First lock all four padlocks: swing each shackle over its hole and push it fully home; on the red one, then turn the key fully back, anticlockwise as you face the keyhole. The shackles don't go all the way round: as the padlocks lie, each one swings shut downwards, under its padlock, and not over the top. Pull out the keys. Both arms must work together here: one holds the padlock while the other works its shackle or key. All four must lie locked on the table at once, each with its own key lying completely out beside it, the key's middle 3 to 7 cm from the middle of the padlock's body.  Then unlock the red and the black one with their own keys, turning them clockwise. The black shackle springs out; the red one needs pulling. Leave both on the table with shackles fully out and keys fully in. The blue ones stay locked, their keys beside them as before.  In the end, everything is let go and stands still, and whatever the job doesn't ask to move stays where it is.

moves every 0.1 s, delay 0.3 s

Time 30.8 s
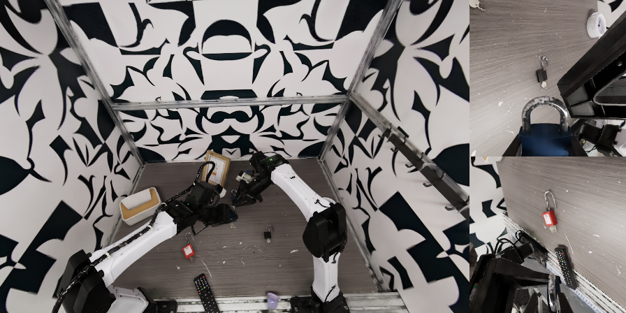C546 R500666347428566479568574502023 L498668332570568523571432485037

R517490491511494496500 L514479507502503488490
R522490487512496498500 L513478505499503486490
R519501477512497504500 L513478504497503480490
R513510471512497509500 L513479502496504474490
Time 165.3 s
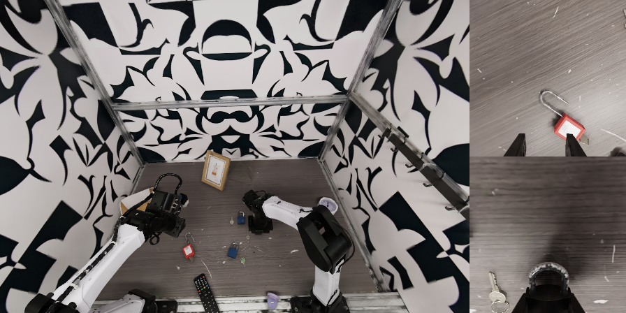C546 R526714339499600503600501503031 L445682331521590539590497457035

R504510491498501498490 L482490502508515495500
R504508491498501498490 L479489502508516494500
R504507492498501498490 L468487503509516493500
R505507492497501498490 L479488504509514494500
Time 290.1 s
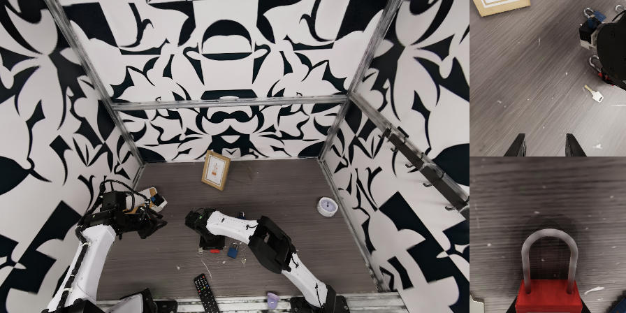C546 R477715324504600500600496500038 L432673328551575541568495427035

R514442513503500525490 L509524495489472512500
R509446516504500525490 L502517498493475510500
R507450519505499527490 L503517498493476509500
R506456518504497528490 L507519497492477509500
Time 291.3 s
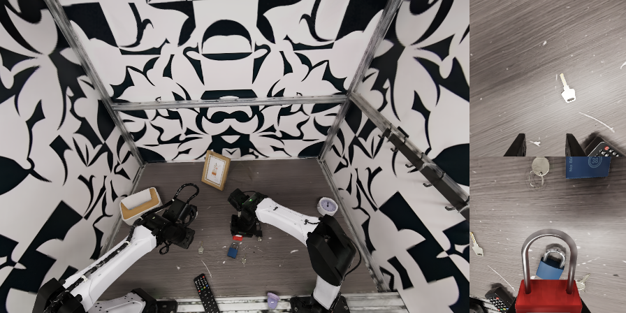C546 R503697330470595498595530495038 L454691321515596523593494464035

R504457514508494526490 L504515496494484505500
R504459512508494524490 L504514497494486504500
R503460512508494522490 L503513498495488504500
R495464509508494519490 L501507499497491503500
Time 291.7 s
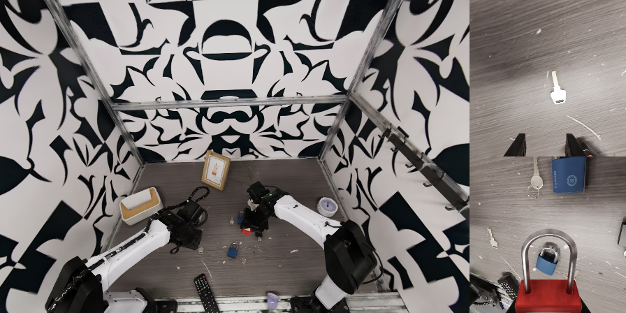C546 R511692334455589499589545493038 L459696319509598515597494478035

R494466506508494517490 L502506499497493502500
R495467504507495516490 L502506499497493502500
R498466506507496515490 L502508499497494502500
R498467507507496515490 L501508498497494502500
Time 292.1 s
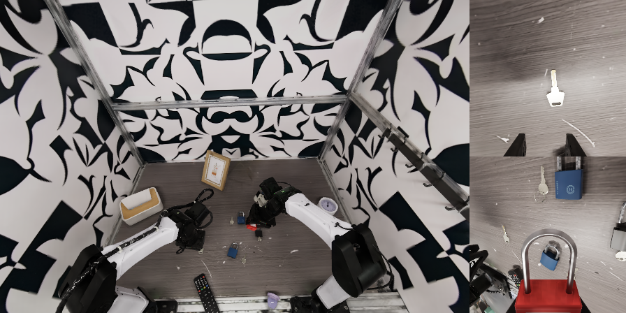C546 R516689336445583499583555493038 L460701319505599509599496488035

R497468505507496514490 L501507499497495502500
R497468505507496514490 L501507499498495502500
R497468505507496514490 L501507499497495502500
R496469504508496513490 L500505499498496502500
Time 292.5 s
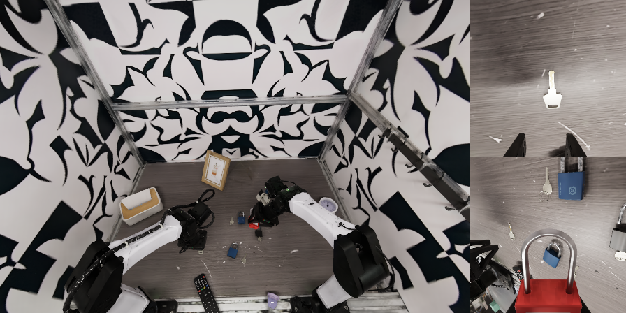C546 R518687337440580499580560494038 L462703319504600506600496493035

R494470503508497511490 L499503499499497502500
R492471502508497510490 L499501499
R491472503507497510490
R491473503507497509490 L498501499
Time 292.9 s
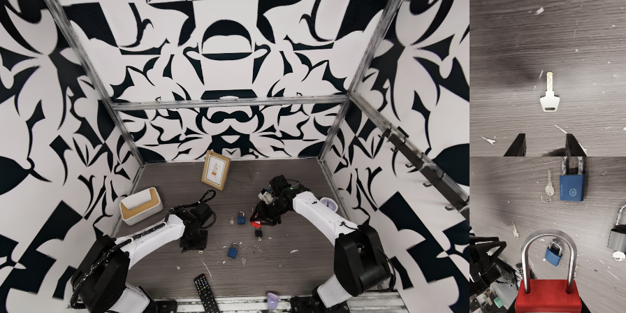C546 R520686338437577499577563494038 L463705319504600503600496497035

R491474503507497509490 L497501500
R492476504506498508490 L497501500
R494481505505498507490 L497501500
R496487506504499504490 L497500500
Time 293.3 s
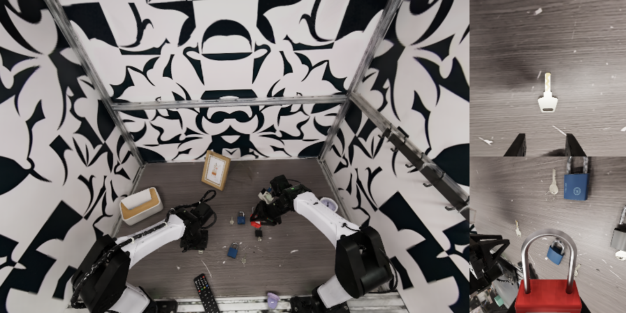C546 R520685338435576499576565496038 L463705319504600503600496498035

R497493506503500502490 L497500500
R498497504 L498500500
R499499503
R499499502
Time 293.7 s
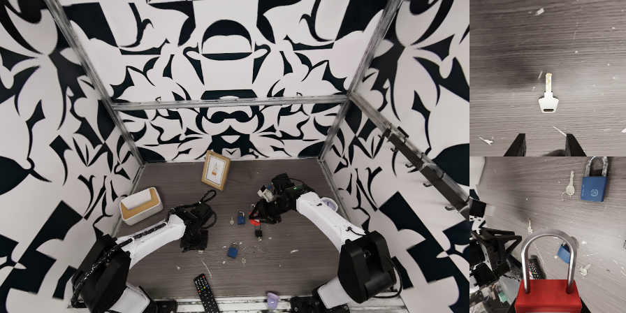C546 R518680338430572500572570499038 L463705319504600504600496499035

hold
hold
hold
hold
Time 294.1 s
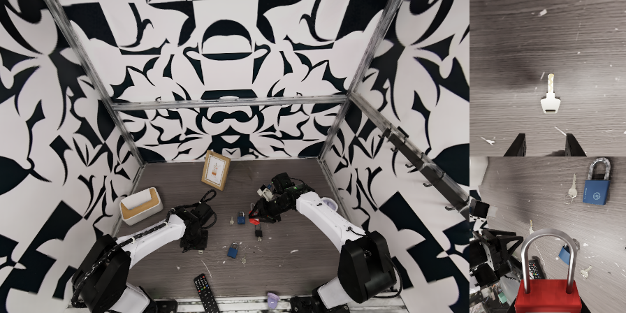C546 R518679339430571501571570500038 L462705319503600504600497499035

hold
L502508499
L503514499
L504517499
L501518498500499500500
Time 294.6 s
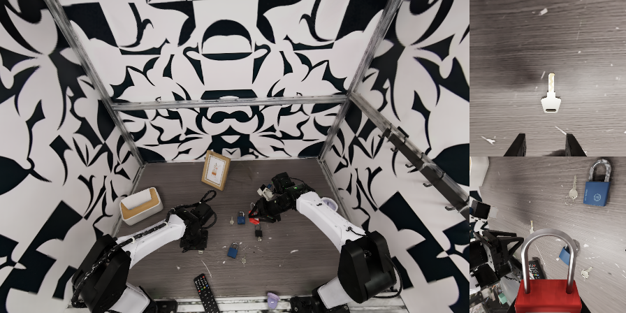C546 R518679339430571502571570500038 L462705319502600503600498499035

L500517498
L499516498
L499515498
L499512498
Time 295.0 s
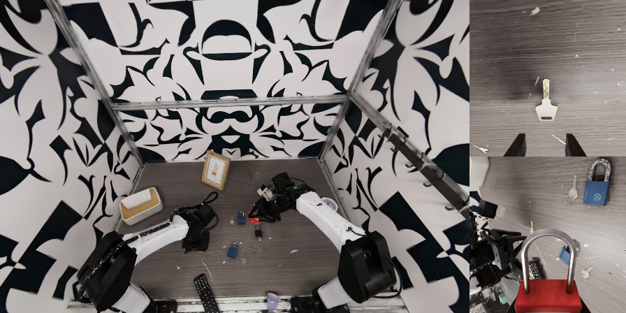C546 R518679339430571502571570500038 L464709319502600503600498498035

L499512498
L499513498
L498513497
L498510497
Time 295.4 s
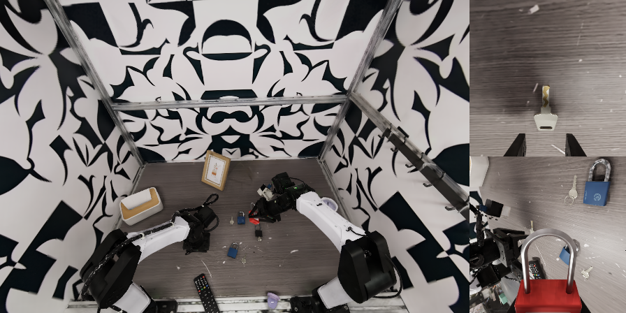C546 R518679339430571502571570500038 L464712319502600504600498499035

L498507497
L498506497
L497505496
L497505496
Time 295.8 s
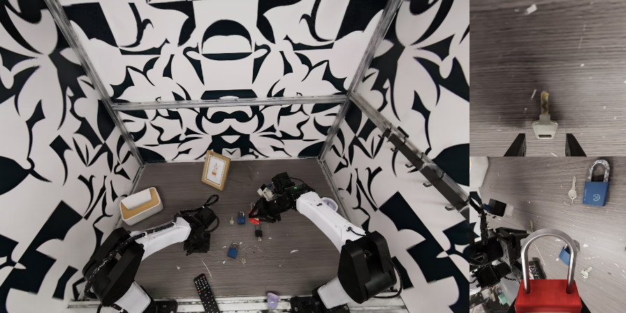C546 R518679339430572502572570500038 L464714320503600504600497499035

L497504497
L499502499
hold
hold
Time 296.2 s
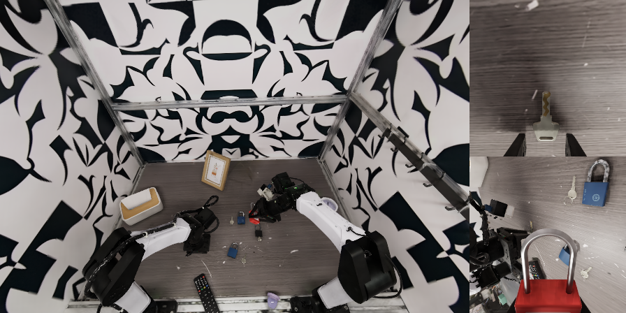C546 R518679339430572502572570500038 L463715319502600503600498499035

hold
hold
L500503500
L500506499
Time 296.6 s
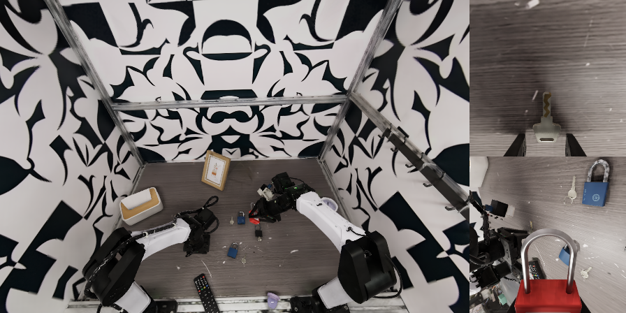C546 R518679339430572502572570500038 L463715319502600504600498499035

L500506500
L500508500
L501508501
L500506501
L500506500
L500506500500499500494
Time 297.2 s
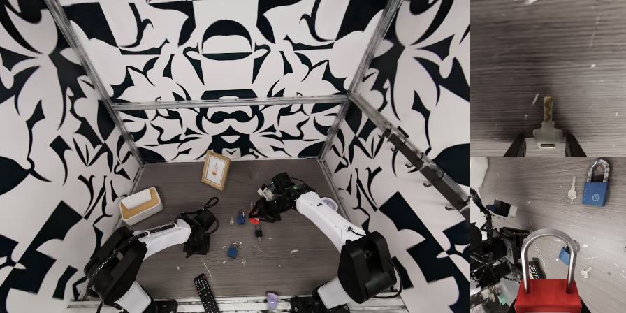C546 R518679339430572502572570500038 L463717318502600503600498499035

L500506500500499500494
L499506500500499500488
L498506499499500501488
L498506499499500501488
L499506498499500501488
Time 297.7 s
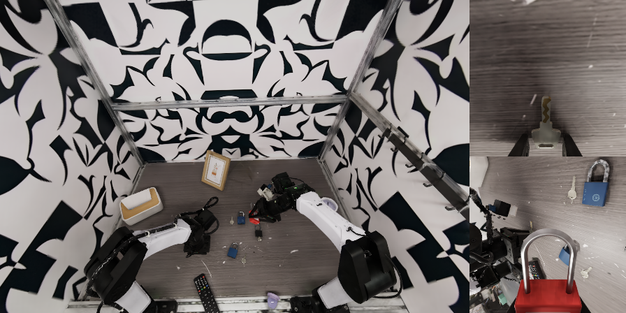C546 R518679339430572502572570500038 L464717319503600504600497499028

L499506498499500500494
L498506498499500501494
L498506498499500501494
L499506498499500501504
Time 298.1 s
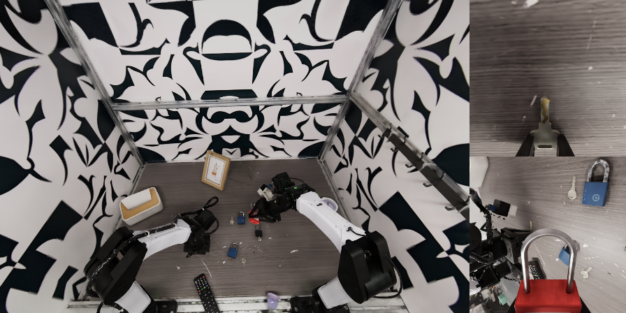C546 R518679339430572502572570500038 L464717319503600504600497500021

L498506498
L498506498
L498506498
L498506498
L498506498
L498506498
L498506498
L498506498
L498506498
L498506498
L498506498
L498502498
L498499498
L498492498
L498486498
L499477499
L499468500
R496498500500499504490 L503460503501500491500
R491496500500500509490 L505455503502500482500
R486494499500499513490 L509454500501500476500
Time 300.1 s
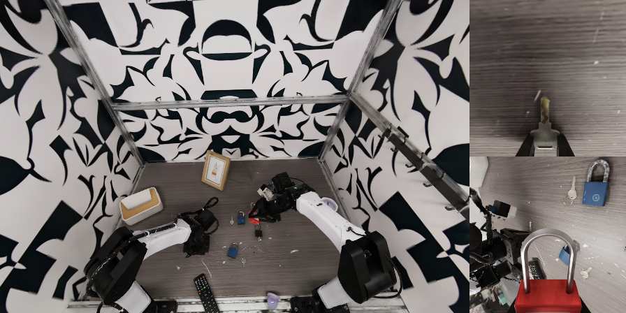C546 R518679339430572502572570500038 L463716318501600502600499500021

R483494497499499516490 L512457497500502473500
R483495495497499517490 L519463491499504472500
R482495495497499517490 L523466487499504471500
R482494496497499517490 L527467487499504470500
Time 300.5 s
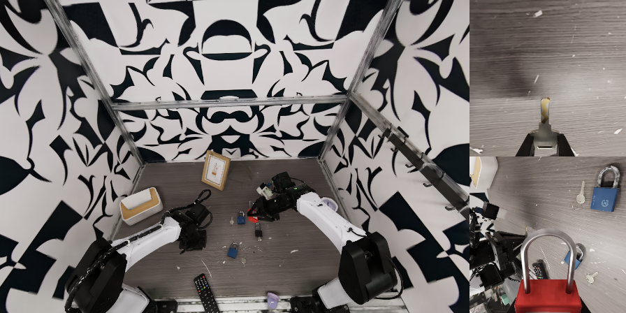C546 R516678340426567504567574502038 L463705320515599505599485503021

R482493497498499518490 L530465489501504468500
R481492496498499518490 L532464492502503468500
R481491495498499518490 L533462493503503467500
R481490496499499519490 L533460494503503466500
